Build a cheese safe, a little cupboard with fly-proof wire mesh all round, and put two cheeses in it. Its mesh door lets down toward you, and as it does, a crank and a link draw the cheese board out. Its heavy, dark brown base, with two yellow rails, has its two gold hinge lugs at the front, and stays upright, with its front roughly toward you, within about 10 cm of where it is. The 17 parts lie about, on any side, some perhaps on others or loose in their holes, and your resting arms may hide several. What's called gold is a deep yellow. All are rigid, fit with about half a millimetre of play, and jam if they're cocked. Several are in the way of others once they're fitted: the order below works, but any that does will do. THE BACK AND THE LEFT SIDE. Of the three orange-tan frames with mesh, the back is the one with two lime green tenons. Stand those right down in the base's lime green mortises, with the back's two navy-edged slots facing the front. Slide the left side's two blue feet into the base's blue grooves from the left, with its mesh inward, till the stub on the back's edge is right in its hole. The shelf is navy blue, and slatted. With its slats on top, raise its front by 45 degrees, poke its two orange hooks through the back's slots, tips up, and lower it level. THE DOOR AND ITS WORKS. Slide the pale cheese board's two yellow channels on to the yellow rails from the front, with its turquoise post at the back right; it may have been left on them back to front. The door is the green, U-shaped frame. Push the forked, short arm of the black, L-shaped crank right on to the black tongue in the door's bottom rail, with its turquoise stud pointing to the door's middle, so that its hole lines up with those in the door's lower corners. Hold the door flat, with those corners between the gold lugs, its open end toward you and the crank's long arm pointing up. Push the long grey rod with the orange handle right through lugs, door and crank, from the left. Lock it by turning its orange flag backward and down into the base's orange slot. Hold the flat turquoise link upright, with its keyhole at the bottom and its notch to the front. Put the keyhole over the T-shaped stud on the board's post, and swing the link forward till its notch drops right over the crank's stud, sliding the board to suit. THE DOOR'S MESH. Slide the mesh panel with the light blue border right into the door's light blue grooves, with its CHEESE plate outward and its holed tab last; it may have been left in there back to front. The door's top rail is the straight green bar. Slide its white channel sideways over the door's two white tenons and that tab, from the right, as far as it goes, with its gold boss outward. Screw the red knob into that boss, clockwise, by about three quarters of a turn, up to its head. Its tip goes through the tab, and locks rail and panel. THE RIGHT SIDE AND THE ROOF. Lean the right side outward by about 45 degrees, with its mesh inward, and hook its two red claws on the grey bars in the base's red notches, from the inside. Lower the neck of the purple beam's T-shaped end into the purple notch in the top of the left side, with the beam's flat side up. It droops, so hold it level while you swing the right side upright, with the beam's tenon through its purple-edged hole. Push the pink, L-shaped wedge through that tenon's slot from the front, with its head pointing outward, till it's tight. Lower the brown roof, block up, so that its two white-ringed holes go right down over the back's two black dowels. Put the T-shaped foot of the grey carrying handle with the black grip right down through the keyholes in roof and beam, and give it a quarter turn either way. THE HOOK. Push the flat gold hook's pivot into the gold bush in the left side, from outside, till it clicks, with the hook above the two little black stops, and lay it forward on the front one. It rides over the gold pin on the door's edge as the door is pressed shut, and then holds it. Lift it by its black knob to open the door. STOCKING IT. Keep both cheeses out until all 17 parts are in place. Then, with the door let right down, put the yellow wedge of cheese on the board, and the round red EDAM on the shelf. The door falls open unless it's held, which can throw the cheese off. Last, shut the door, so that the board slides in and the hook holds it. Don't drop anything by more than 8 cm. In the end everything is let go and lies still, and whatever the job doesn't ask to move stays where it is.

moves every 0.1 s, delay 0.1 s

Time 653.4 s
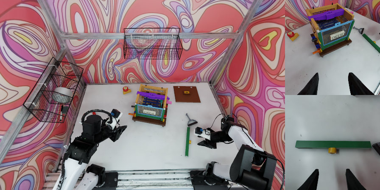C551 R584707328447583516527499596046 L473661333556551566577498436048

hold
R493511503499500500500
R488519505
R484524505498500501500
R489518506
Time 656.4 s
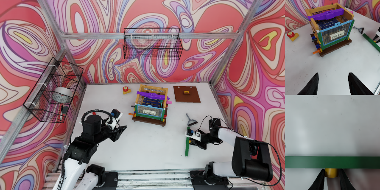C551 R576720330447583514527501596021 L473661333556551566577498436048

R500499500500500500481
R500499500500500500481
R500500500500500500481
R500495500
R500491500
R500483500
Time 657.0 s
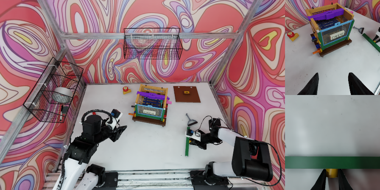C551 R576720330447583514527501596021 L473661333556551566577498436048

R500474501
R501465503
R501460501
R500471498
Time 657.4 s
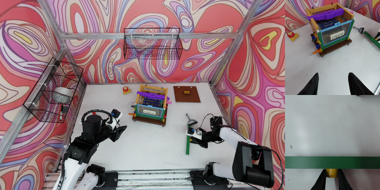C551 R576713331447583516527499596021 L473661333556551566577498436048

R499483495
R499494494
R500495496
R500495499
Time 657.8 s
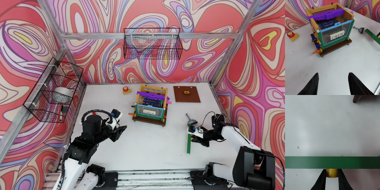C551 R576709330446583514527501596021 L473661333556551566577498436048

R501495500
R501495502
R501496503
R501497502
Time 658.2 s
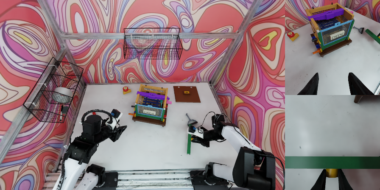C551 R576708330446583514527502596021 L473661333556551566577498436048

hold
hold
hold
hold
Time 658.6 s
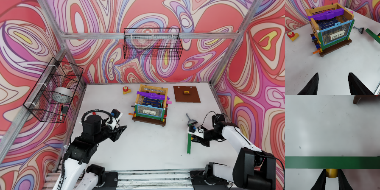C551 R576707330446583514527501596021 L473661333556551566577498436048

R498495505497505495490 L490500506498494501500
R496489508493510491490 L480500511495488502500
R495484511491516488490 L473500515493483503500
R498484511489521486490 L470500515491481503500
R501487509489525485490 L469502514490481503500
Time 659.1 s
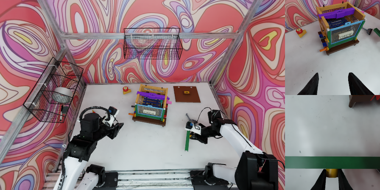C551 R573703333453587514533502594021 L467660337547554570584499446048

R502488509490527484490 L468504514490480503500
R503488510493529485490 L468504513490480503500
R504486512495530485490 L468504512490480503500
R505485513498531486490 L467502513490479503500
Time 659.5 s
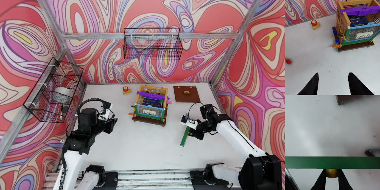C551 R570697336467593515552505586021 L457660342530561574593498464048

R504484515501531487490 L467502513490479504500
R504486515503531488490 L467502513491479504500
R504486516505531489490 L466503512491479504500
R505485518508531491490 L475503506493484502500
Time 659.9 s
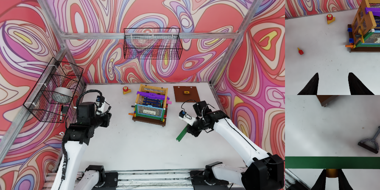C551 R568691338482596520571499570021 L447661348513568572599499484048

R504485519509531492490 L486501500495490501500
R504485520511531494490 L495500497497495500500
R503484520513531495490 L498500497498498500500
R503484521514530497490 L499500497
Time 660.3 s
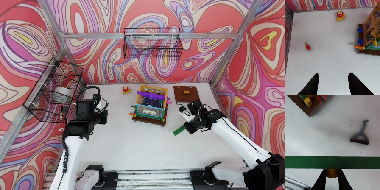C551 R566686341493595530586491550021 L443661350504570571600500494048

R503482522516530498490 L499501497
R502481523518529500490 L499500498
R501480524519528501490
R501480525520527503490
